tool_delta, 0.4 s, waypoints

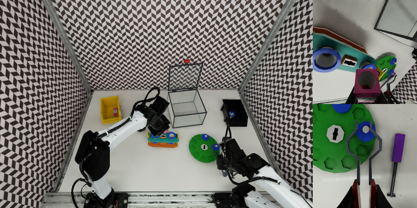R 321 802 282, 2 92 40, 100 0 -5, 27. L 36 730 419, 38 91 18, 76 -42 50, 23. Camera 886, -1 77 63, 100 1 0

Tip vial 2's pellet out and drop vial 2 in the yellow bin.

R500500500500500500500 L489466508515496497494
